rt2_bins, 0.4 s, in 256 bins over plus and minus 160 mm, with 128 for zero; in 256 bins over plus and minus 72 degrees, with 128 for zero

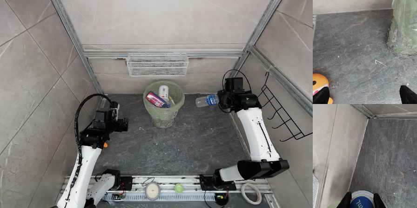R 382 -329 357, 70 -25 -67, -71 -27 -65, 29. L 271 270 289, 73 -10 -68, -12 -99 1, 91. Camera -114 57 902, 64 0 -77, 0 -100 0

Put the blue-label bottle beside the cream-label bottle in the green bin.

0 153 212 149 147 107 147 250 126 129 126 127 129 129 1
